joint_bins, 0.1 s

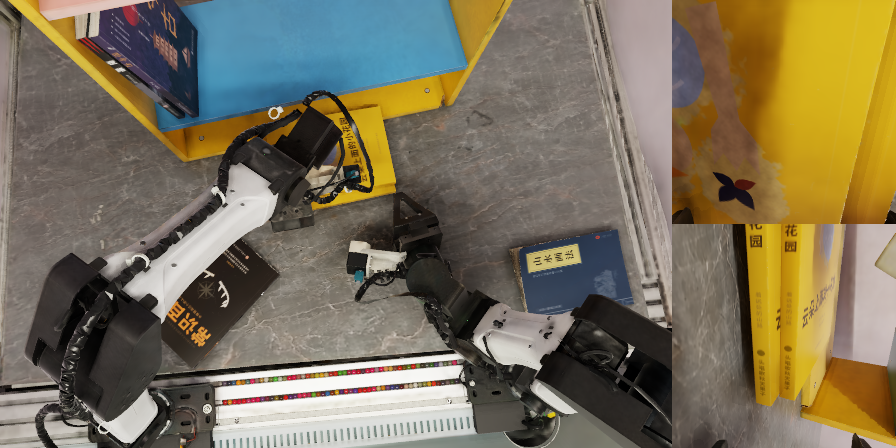R joints 47 96 12 58 33 -74, 286 -126 54, 91 19 -38, 37 5 93, 58. L joints -40 118 86 -48 -12 46, 346 59 43, 24 6 -97, -97 -8 -25, 90. Camera 142 -7 756, 18 -1 -98, -9 -100 0

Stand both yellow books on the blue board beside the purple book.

128 138 134 132 128 128 161 127 129 127 127 130 128 247
